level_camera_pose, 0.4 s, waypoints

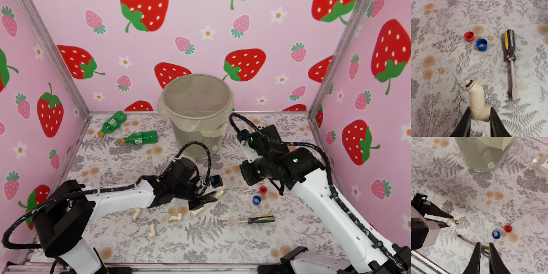R 122 634 402, -26 83 49, 88 -1 48, 12. L 16 773 379, 74 65 15, 13 8 -99, 22. Camera 875, -1 76 64, 100 1 0
R531659351474583549588499548012 L504693345574565515513508401022

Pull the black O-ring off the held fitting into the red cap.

R531659351474583549588499548011 L517681359592533521492567427013
